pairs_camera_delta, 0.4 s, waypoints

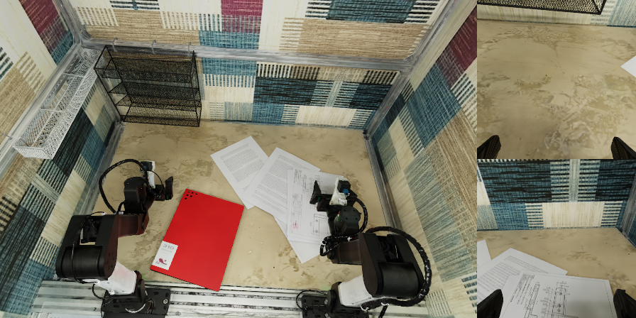R 318 92 952, 5 -76 65, 100 7 1, 94. L -295 74 1012, 11 -47 87, 99 6 -10, 94. Camera 967, 3 -57 -82

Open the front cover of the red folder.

R: position x=-38 y=+13 z=+2 rotation rx=-9.9 ry=-7.3 rz=+0.7 grip=-11 | L: position x=+9 y=+6 z=-1 rotation rx=-10.8 ry=+3.0 rz=+3.2 grip=-24
